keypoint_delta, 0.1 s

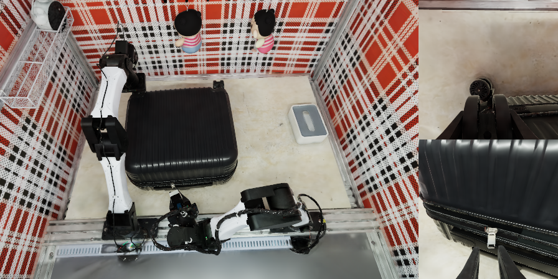R -125 824 257, -42 15 90, 90 -2 43, 23. L -302 745 678, -4 92 40, 100 2 6, 44. Camera 930, 0 86 50, 100 1 0

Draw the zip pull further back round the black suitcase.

R499501500507497504499498499 L502500500457499498544501503
